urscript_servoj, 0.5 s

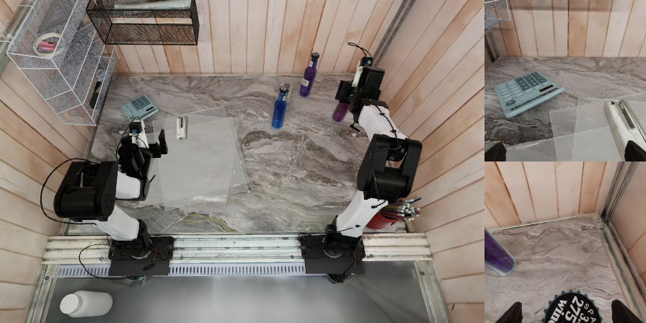R joints -11 102 74 -5 0 0, 511 -407 181, 82 -16 -55, -20 -98 0, 68. L joints 0 91 14 65 0 0, 375 311 108, 98 2 -20, 2 -100 0, 95. Camera -165 -12 924, 46 -1 -89, -1 -100 0
servoj([-0.1866, 1.7718, 1.2867, -0.0880, 0.0010, -0.0013]) # right
rq_move(73) # right
servoj([0.0081, 1.5852, 0.2414, 1.1397, -0.0028, -0.0068]) # left
rq_move(0) # left

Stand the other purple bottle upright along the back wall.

servoj([-0.1893, 1.7942, 1.2963, -0.0750, 0.0012, -0.0027]) # right
rq_move(72) # right
